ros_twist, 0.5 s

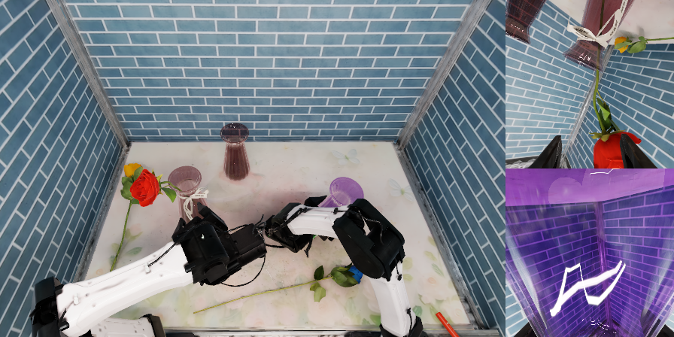R 350 -195 131, 65 -75 -10, 76 64 12, 79. L 237 196 290, 85 41 -34, -52 75 -40, 51. Camera -119 58 893, 64 -1 -77, -1 -100 0

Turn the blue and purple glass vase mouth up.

right_twist: {linear: {x: -0.002, y: 0.001, z: 0.000}, angular: {x: 0.01, y: 0.00, z: 0.01}}
right_gripper: {position: 0.060}
left_twist: {linear: {x: 0.000, y: 0.000, z: 0.000}, angular: {x: 0.00, y: 0.00, z: 0.00}}
left_gripper: {position: 0.052}
